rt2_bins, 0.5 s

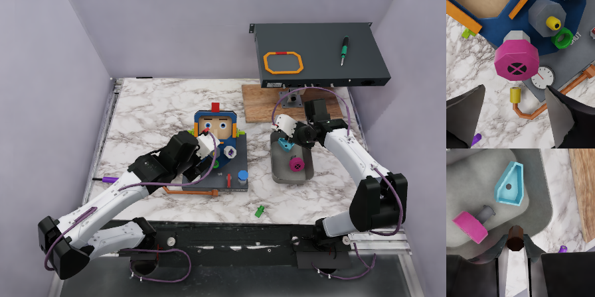R 339 -255 127, 44 21 -87, 87 -34 35, 18. L 234 144 197, 66 -31 -68, -67 -66 -35, 75. Camera -164 42 956, 49 -1 -87, -1 -100 1

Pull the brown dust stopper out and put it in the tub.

0 131 128 101 127 130 128 248 128 128 128 128 128 128 39
